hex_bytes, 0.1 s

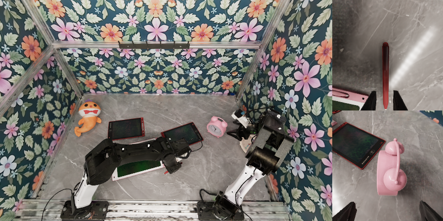R 357 769 504, -62 64 46, 60 0 80, 81. L 28 857 328, 15 98 9, 52 0 -86, 23. Camera 898, 0 78 63, 100 0 0

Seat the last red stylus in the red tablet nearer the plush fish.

8008008008008008001EE7FD7FD825800800800BDA
